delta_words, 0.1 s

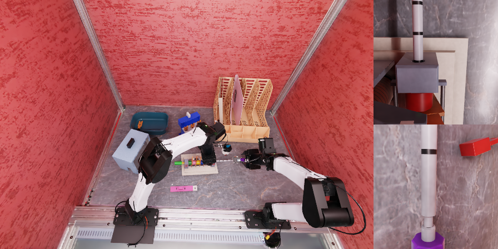R 338 813 421, -29 84 46, -6 -49 87, 38. L 133 765 393, 21 98 -2, 8 -4 -100, 56. Camera 872, 2 77 63, 100 -2 0

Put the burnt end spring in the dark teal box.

R right 3 up 17 near 12 tipnear 1 ccw 1 L right 2 up 8 away 1 tipaway 1 tipright 2 open 1
